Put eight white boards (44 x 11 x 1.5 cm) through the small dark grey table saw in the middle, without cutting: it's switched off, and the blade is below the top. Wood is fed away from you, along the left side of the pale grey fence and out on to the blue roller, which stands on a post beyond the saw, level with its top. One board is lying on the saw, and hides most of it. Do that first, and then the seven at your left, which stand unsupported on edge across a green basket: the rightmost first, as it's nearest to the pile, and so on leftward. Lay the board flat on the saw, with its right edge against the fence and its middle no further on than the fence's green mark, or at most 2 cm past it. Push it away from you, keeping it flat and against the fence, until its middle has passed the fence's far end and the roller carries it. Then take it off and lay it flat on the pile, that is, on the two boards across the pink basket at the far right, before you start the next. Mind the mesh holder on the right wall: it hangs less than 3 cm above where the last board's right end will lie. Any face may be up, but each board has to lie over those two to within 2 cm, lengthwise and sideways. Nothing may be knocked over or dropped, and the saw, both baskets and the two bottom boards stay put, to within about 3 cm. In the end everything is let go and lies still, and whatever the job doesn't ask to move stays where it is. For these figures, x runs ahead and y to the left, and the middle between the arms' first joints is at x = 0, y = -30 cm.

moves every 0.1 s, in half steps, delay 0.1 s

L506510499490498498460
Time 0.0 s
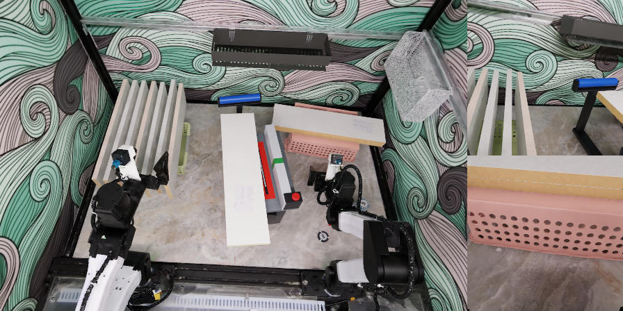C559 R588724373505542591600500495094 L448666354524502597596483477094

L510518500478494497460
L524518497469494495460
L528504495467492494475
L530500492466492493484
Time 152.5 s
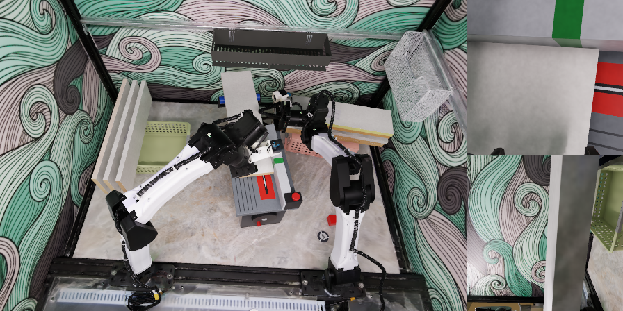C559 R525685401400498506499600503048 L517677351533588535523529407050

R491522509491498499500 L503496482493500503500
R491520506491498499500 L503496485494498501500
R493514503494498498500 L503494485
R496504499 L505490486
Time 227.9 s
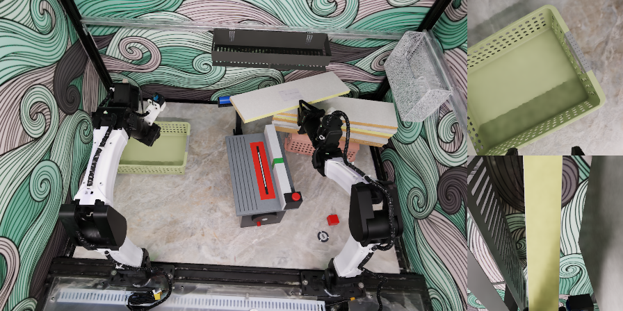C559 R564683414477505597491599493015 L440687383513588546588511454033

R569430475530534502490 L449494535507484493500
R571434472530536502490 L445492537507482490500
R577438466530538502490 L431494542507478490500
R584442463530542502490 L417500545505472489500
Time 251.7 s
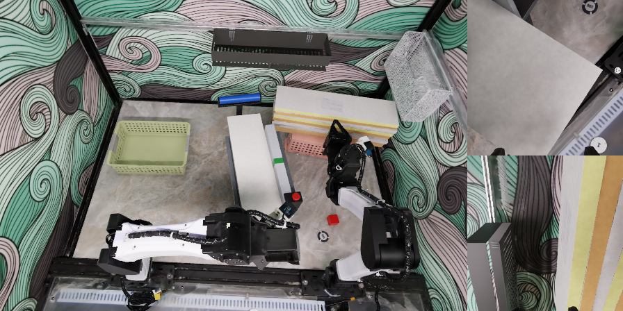C559 R590686395511499599500600501029 L525675295531589533565505425050

L504506498503512502500
L508514496510526507500
L507522493513534509500
L507520490513538509500
L505514489514540508500
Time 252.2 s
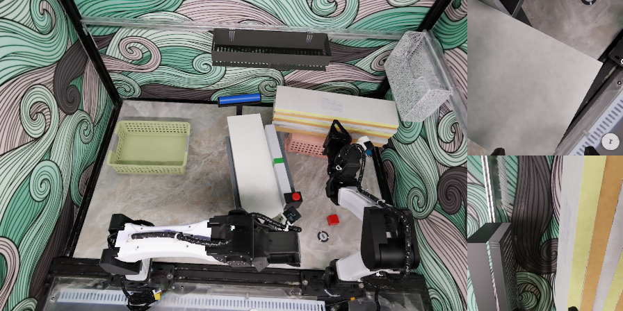C559 R590686395511499599500600501029 L525679295529590533556511418050

L507510490514540505500
L507510490514540505500
L509512491514540505500
R484498499501482498535 L507516500514538505500
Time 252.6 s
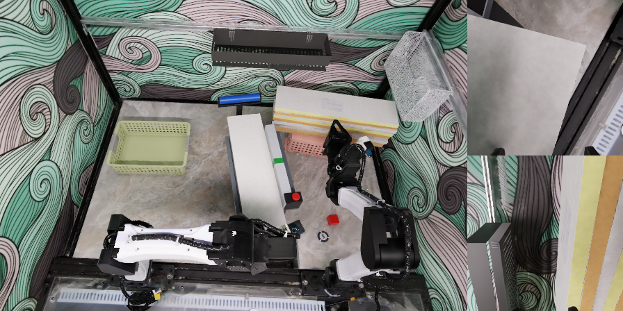C559 R590686395511499599500600501029 L525683293529590532539520410050

R468494497502466497535 L506522509514538505500
R459492493502452494517 L502514521509526501500
R452488488503444492500 L501502530504514498500
R444484486506440492500 L500496539501506496500
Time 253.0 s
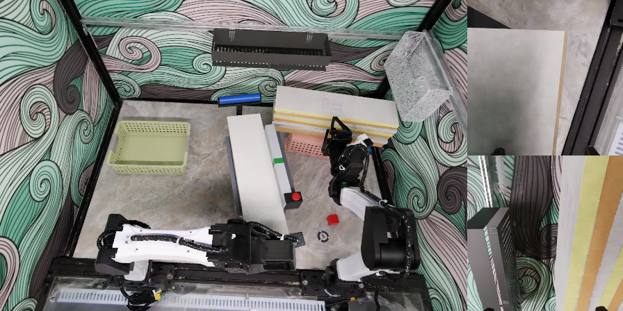C559 R587687395498499600499600501063 L524687294530589533522527406050

R438482481507436490500 L500492539
R432478482508436489500 L498490538498504496500
R433474485508436489500 L498488545
R431472491510438490500 L496486561
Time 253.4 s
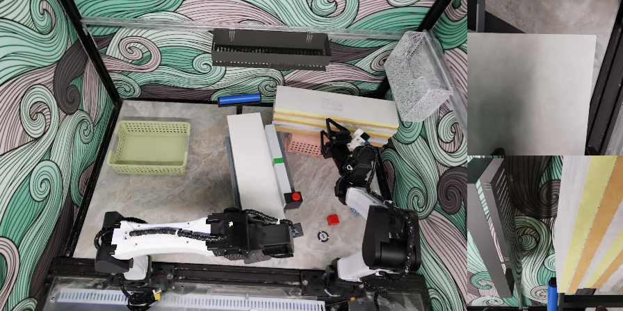C559 R581686393470499595500600501063 L524687300530590532520527406050

R432472496510440490500 L497484571502502494500
R431480498508440489500 L496484575502502494500
R432482499507440490500 L497484574503502492500
R431486501507442490500 L498484572503504492500
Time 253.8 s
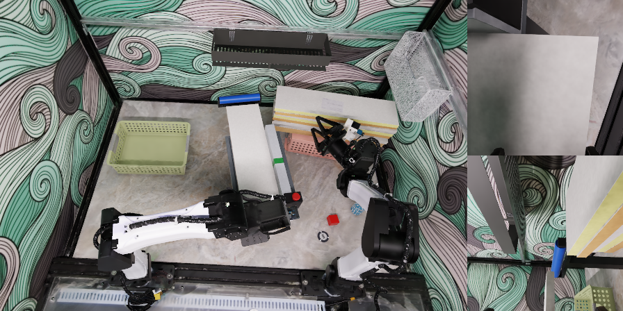C559 R571683394444497583502600505063 L522687310529590532521527406050

R430490502506442492500 L501484572503504492500
R427494503504442491500 L502484574503504492500
R423496505504442491500 L505484574503504492500
R419498504504440491500 L508484576502504490500
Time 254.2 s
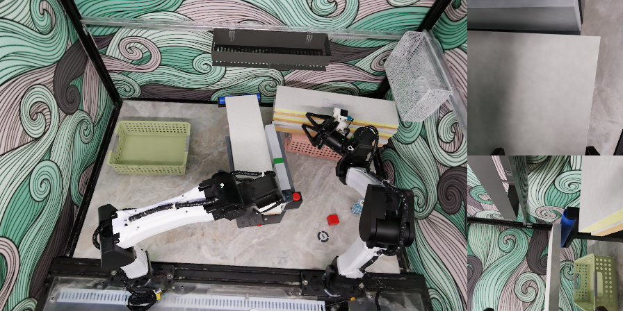C559 R562682396424496565503600509063 L520687321528591531520526406050

R419502504504442491500 L512486577502502490500
R421508506503446492513 L515486576502502490500
R422510504502448494513 L516488579504502491500
R420512503502454494507 L516488579504504491500
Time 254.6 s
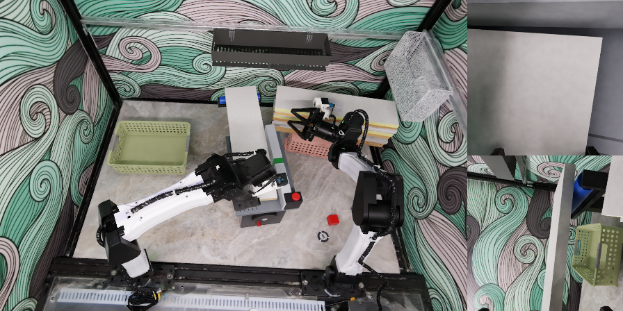C559 R550682399409497542503599513072 L518687332528591531521526406050

R420514503501460496500 L513488580504504491500
R420512503501460496500 L512488581504502491500
R421508506500458497500 L510488583504502491500
R429506507497462498500 L509490575506500492500
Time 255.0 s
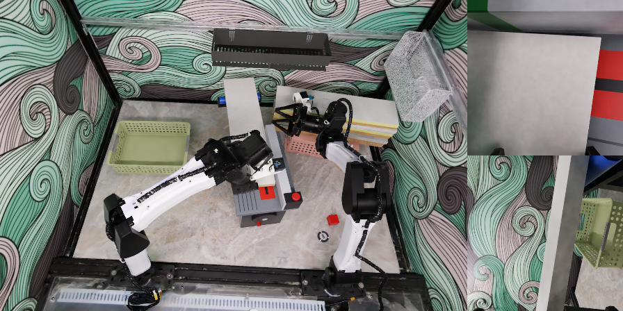C559 R536684400402498522501599515076 L517686343529591531521525405050

R435508506494468498500 L509490565505500493500
R447510502477480501486 L509484540503500492500
R456510504463488501486 L508476523502500494500
R473508501466494500492 L507464505503498492500
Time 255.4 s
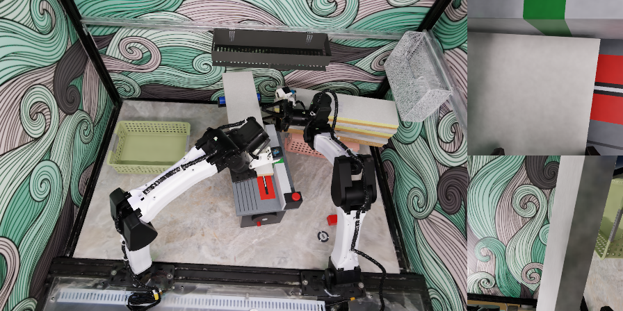C559 R526685402400499507499599511066 L517686350529591531521526406050

R486502502477496501500 L506454495503498492500
R495500504487498501500 L505456489502498494500
R497500505493500500500 L503464485
R497498505 L505476482
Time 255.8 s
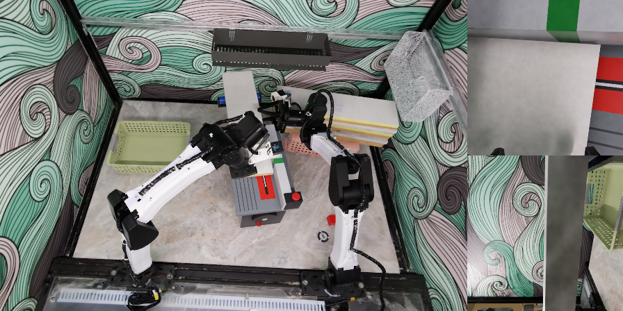C559 R524686401400499506499600500062 L516679350531589534522529407050

R497498505 L507488483494498498500
R498498503 L508492486494498498500
L508492489495498497500
R499504502 L508488489495498497500
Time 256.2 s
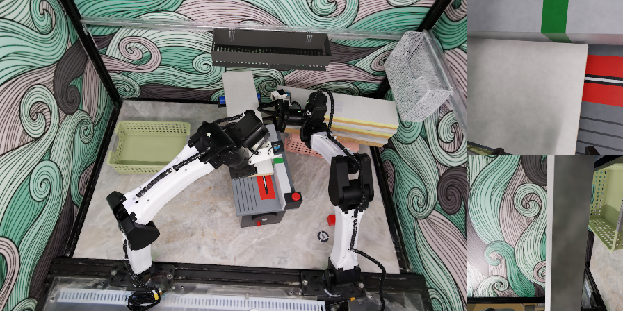C559 R524685402400499506499600500062 L516675348531589534521529407050

R499504502 L509486487496498495500
L510490492496498495500
L509498494495498497500
L509500497495496497500
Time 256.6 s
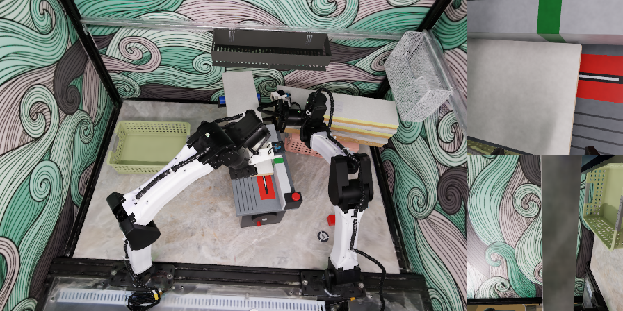C559 R524686402400499506499600498062 L516674347531589534521529406050

L511500498496496495500
L511502498496496495500
L511502498496498495500
L511502498
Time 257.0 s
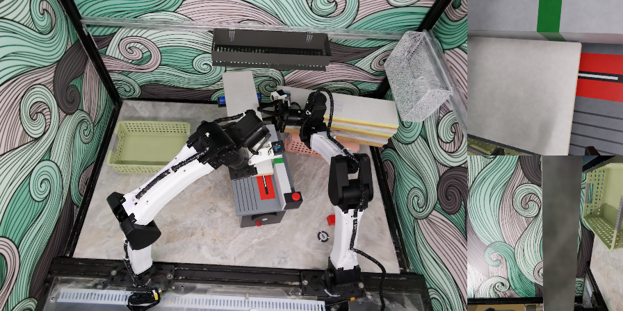C559 R524686402400499506499600498062 L516673346530589534522528407050

L510502500
L509500501
L507496500
L506496499
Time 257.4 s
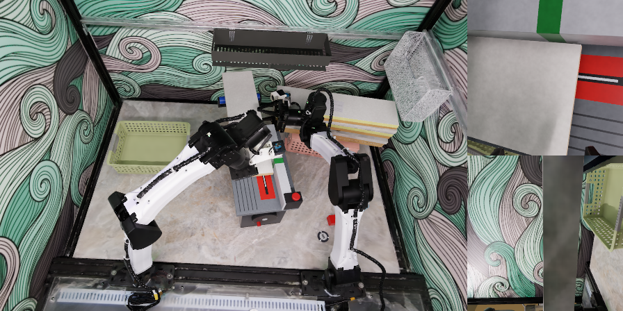C559 R524686402400499506499600499062 L516674347530589533523527407050

L504496501
L503496500
hold
hold
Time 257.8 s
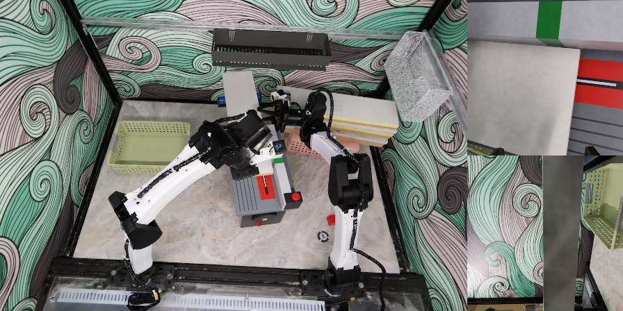C559 R524686402400499506499600499062 L517674347531589533523527406050

hold
hold
hold
R500498500500500500460
R500498500500500500460
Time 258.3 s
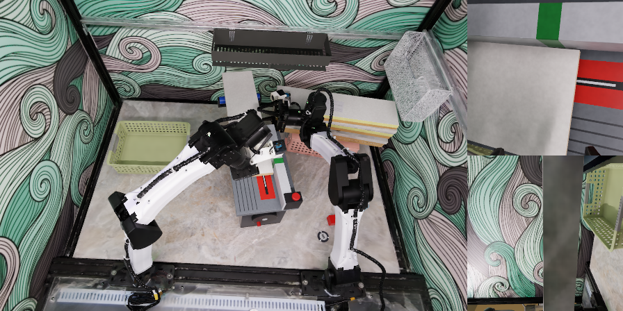C559 R524686402400499506499600499052 L517674347532589533523527406050

R500498500500500500460
R501496498502500501477
R500488497504500501486
R500488497503500502485
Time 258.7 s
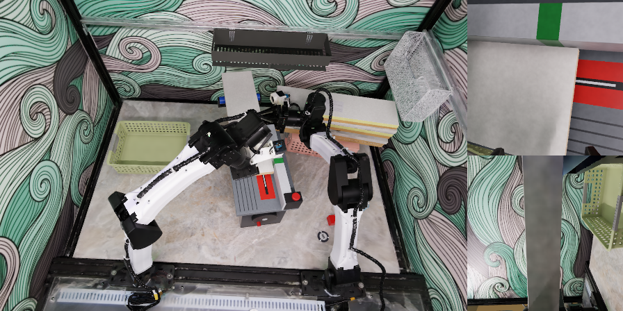C559 R524687402400500506499600497015 L517674347532589533523527406050

R500488497503500502485
R500474497
R497462498
R495452497507500500490
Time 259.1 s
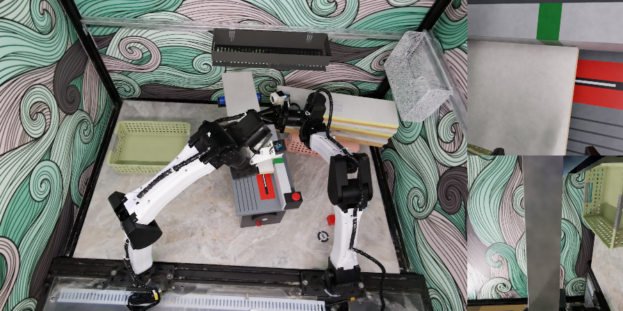C559 R524687402400499506499600496015 L517674347532589533523527406050

R491440496507500500490
R492442494507500500490
R495444494509500501490
R499446494512500501490
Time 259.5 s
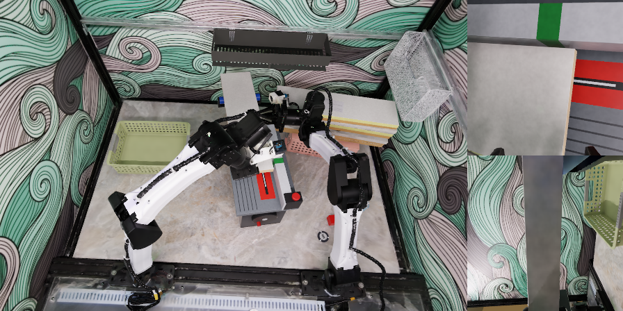C559 R523686403400500505499600494015 L517674347532589533523527406050

R501446496512502501490
R501448496512500501490
R502448494513500502490
R500450493513500502490
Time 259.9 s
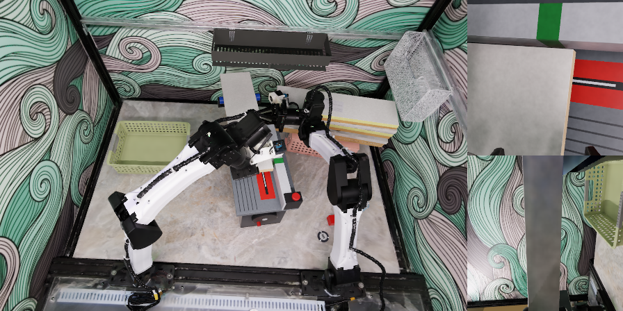C559 R522686403400500505500600493015 L517674347532589533523527406050

R500454493513500502490
R502460494512500501490
R501474496509500501490
R501492498
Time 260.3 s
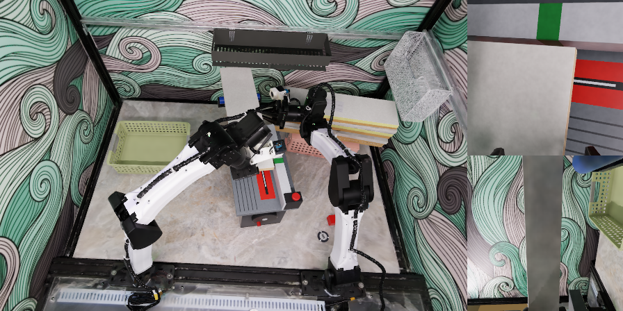C559 R523680402400499505499600498015 L517674347532589533523527406050

R500508500
R500514503
R500514503
R500514503
R500514503
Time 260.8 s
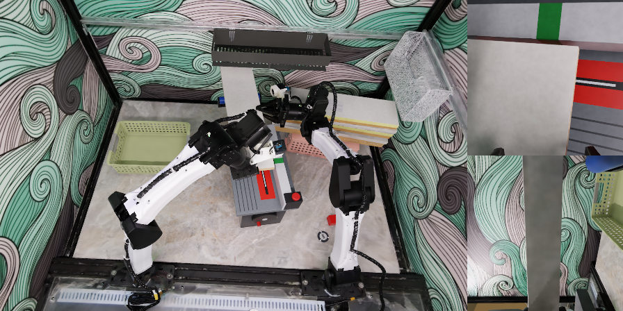C559 R523678402400499505499600500015 L517674347532589533523527406050

R500514503
R500516503
R500516503
R500516503
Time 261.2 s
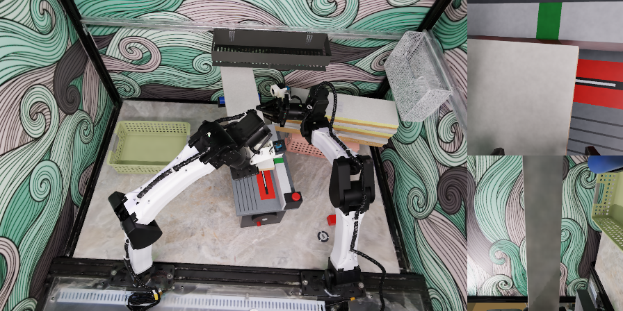C559 R523677402400498505498600501015 L517674347532589533523527406050

R503510519497518500490 L494488491509498491500
R508504537500534500490 L490476483517498480500
R515494549503550502490 L474468467521498473500
R519474553508558503490 L469448461527498465500
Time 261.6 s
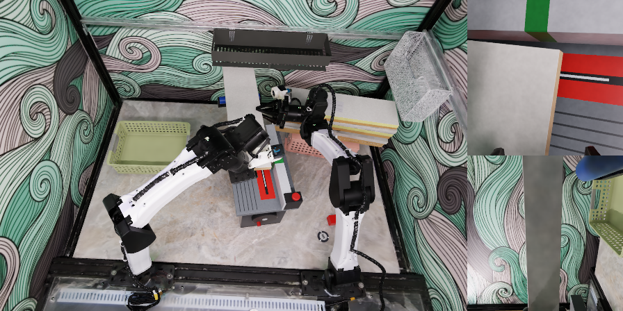C559 R523681404401499512499600498015 L515675344533588534522528406050

R531452546514562505490 L467442463530496460500
R539428539521562505490 L472450463529496462500
R547414530525562506490 L487468484521494470500
R555412529525562506490 L503478502514494480500
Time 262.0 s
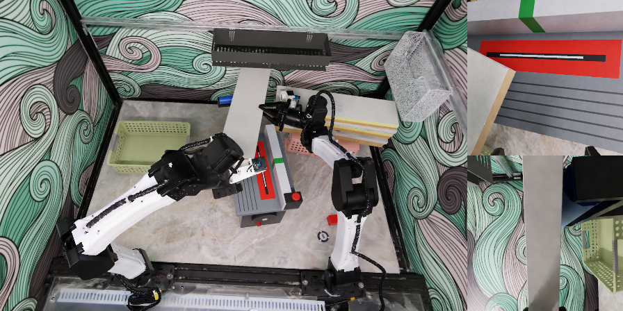C559 R527685411408502540499600493015 L508669334547577543525535410050

R561416525524562507490 L513488516508492489500
R567418522524562507490 L510500514505494493500
R573416517524562507490 L508504510502494497500
R579410513526562508490 L506506509501494496500
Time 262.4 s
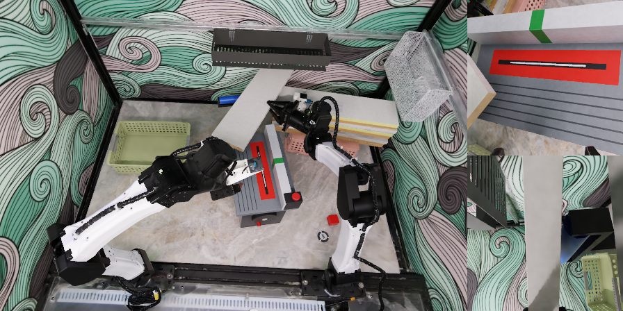C559 R535685415424504564498600492015 L508666335551573547528538412050

R583404507529562508490 L504504508
R586398499531564507490 L504502505
R591396492533562508490
R591392488535562510490
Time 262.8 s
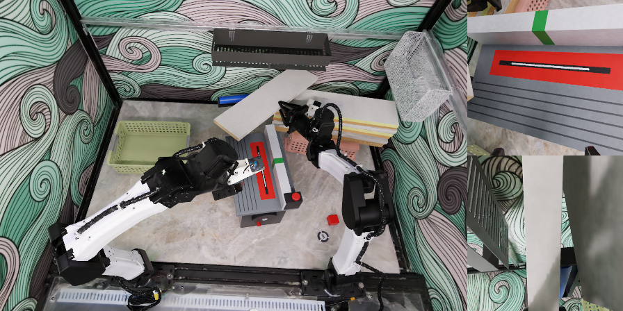C559 R546686416446507584498599490015 L509667336551572548530537412050

R591392481535560510490
R594392478535560510490
R595394471536560511490
R595394469536560511490
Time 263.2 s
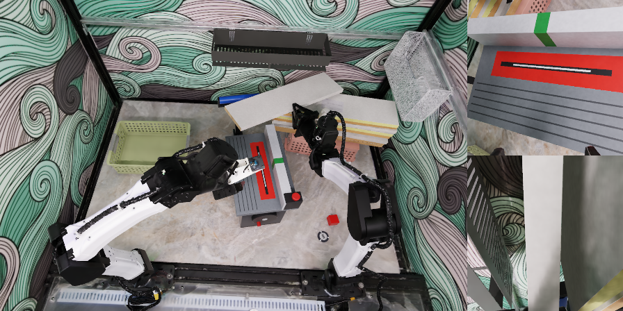C559 R559686414472508596496599490015 L509666336551571548531537412050

R596400464536558511490
R595404462536558511490
R595408462538556509490
R595414462538554509490
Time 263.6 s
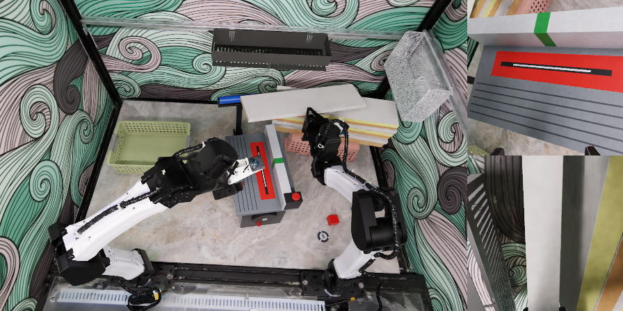C559 R572687409498508600494600492015 L509666336551571548531537412050

R594434466533550506490
R592452469528544502490
R572450477526534501490
R570462483522530500490
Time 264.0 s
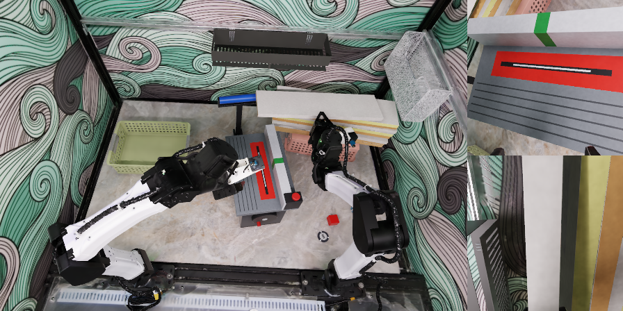C559 R582688406518505598495600496015 L509666336551571548531537412050

R565470487520526499490
R558478490518522498490
R549480493517520497490
R540484499514516498490
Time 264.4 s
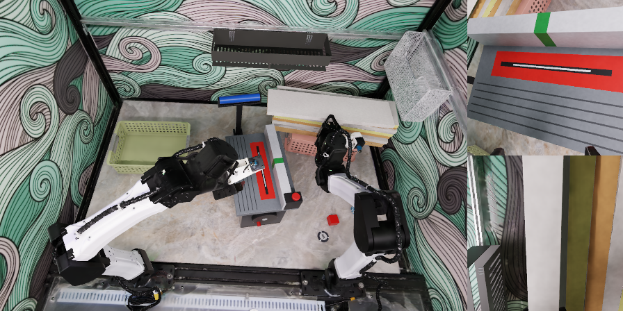C559 R590689404528504596497600497015 L509666336551571548531537412050

R533488501514514498490
R530490502513512499490
R530492502511512498490
R530494502511512498490
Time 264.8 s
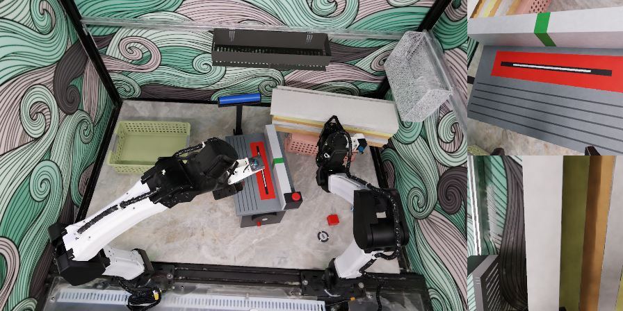C559 R593690404532503595499600497015 L509666336551571548531537412050

R530496502510512500490
R530500502508512499490
R529500501506512499490
R527500499506510499533
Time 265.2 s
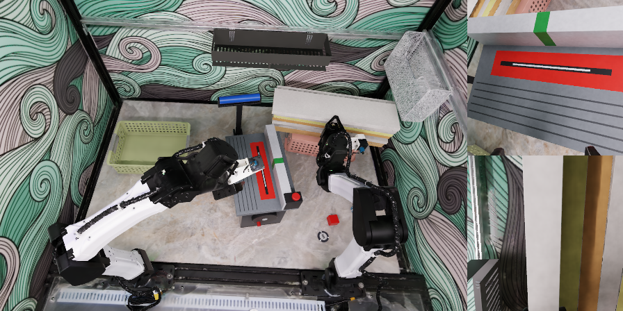C559 R594691404533501594499600499015 L509666336551572548531537412050

R524500500506510499533
R523502499504510498525
R516522501494508498500
R513524502494506498500
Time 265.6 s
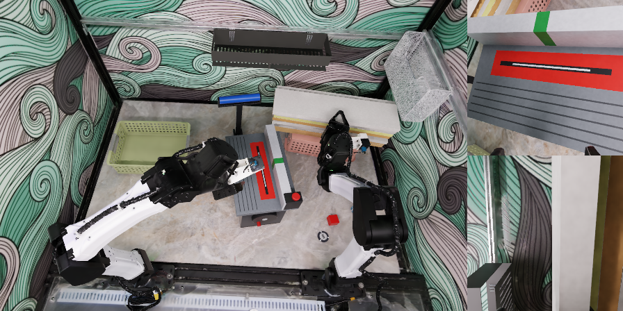C559 R596687404535496594499600504047 L509666336551572548531537412050

R513524502494506498500
R513524502494506498500
R509522501491502499500
R499522502491500499500
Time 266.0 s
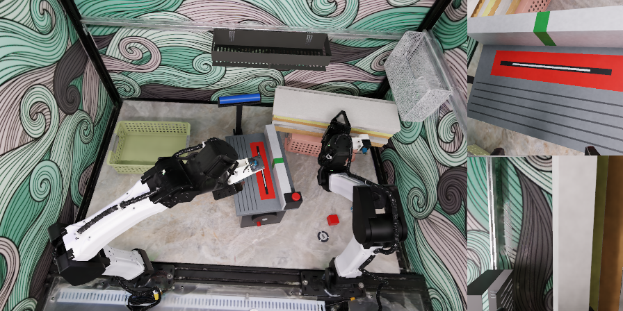C559 R598688404538495592499600506047 L509666336551572548531537412050

R493520503490496498500
R492520504491496499500
R492520504491496499500
R493516503493496500500
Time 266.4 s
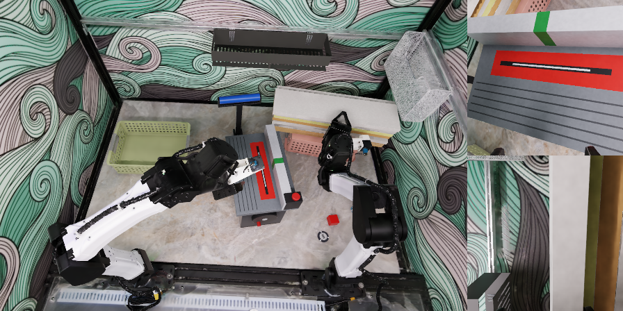C559 R599689404539496592499600504047 L509666336551572548531537412050

R493510503
R494504501
R494500501
R497498500
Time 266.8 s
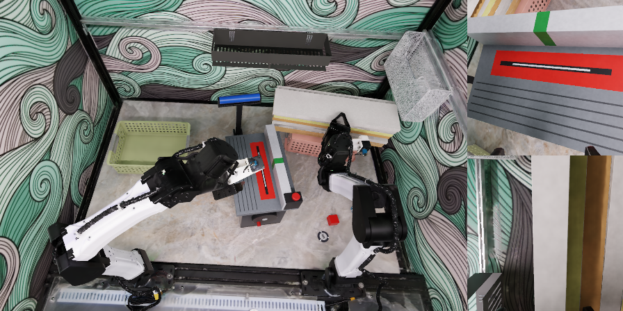C559 R599691404539499592499600501047 L509666336551572548531537412050

R497496500
R498496499
R498496499
hold
R501496498
R501496498
R500496500
hold
R488500499500496500489
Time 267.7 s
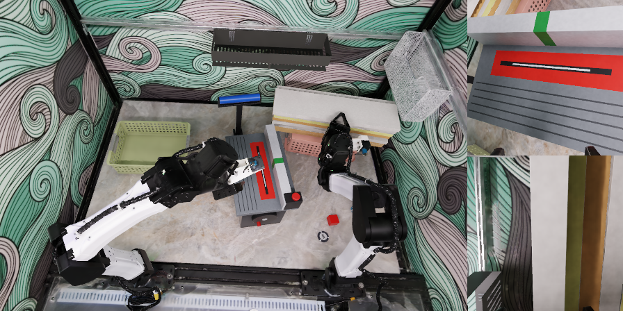C559 R598691404538499592499600501047 L509666336551572548531537412050

R477502498500490500489
R478502500500490500460
R481502499500492500463
R488502496500496500484
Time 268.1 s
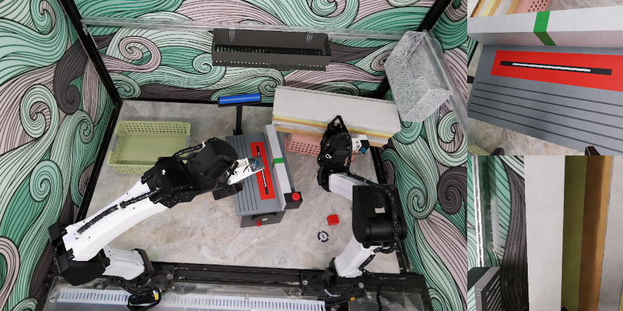C559 R597691405536500593499600501016 L509666336551572548531537412050

R488500496501496498485
R490500498500496500485
R491500496500496500485
R495484497
R501470496
R507470497500498500490
R511472498
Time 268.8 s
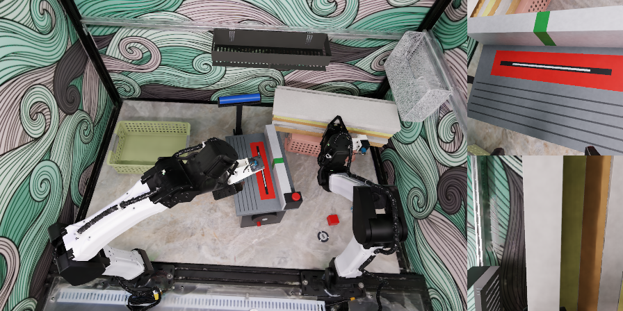C559 R597691404535501594499600499015 L509666336551572548531537412050

R512480501
R508486503
R508492503
R508498503
R508502503
R508502503
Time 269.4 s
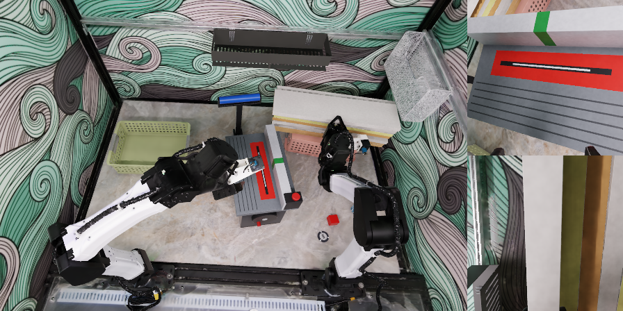C559 R597691404535502594499600499015 L509666336551572548531537412050

R508502503506500499533
R508502503504502498533
R508500503503502500525
R510504502
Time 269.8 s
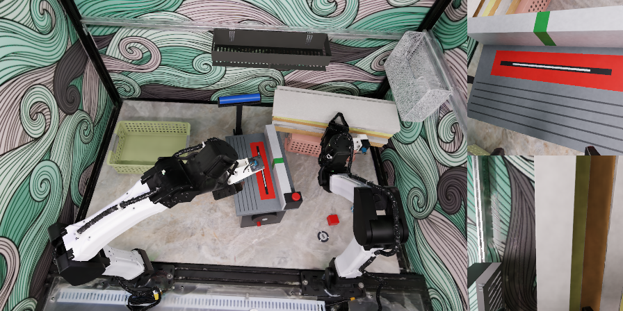C559 R596690404534500594499600501047 L509666336551572548531537412050

R513508502
R510508502
R512506501
R510502500
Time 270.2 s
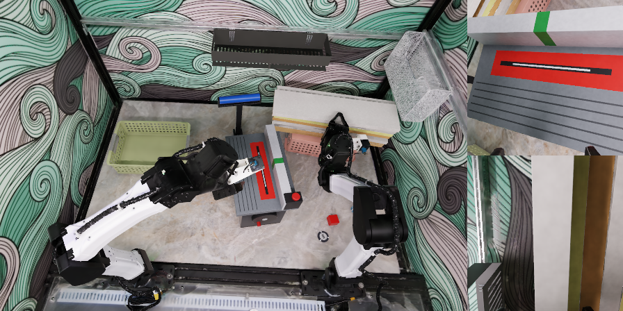C559 R596691404534500594499600500047 L509666336551572548531537412050

R506498499
hold
hold
hold
R490498498503498500489
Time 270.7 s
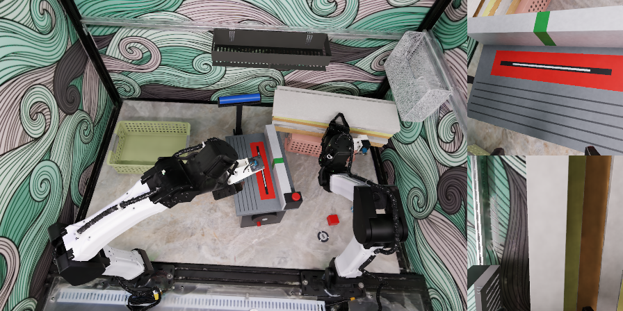C559 R597691404534500594499600500047 L509666336551572548531537412050

R476500493503494500489
R479500492500496500460
R483506493500496500463
R489502495500498500484
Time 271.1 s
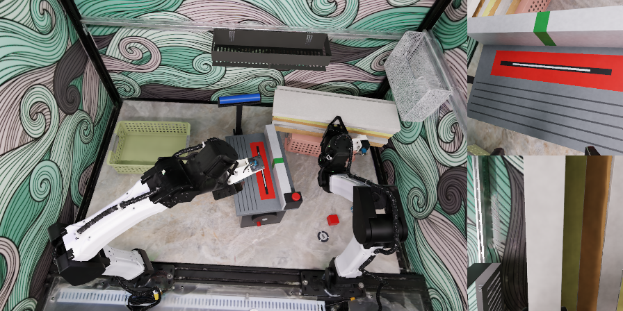C559 R596691404534499594500600501016 L509666336551572548531537412050

R489500495500498500486
R489500495500498500485
R489500495500498500485
R495484497
R503468500500500500490
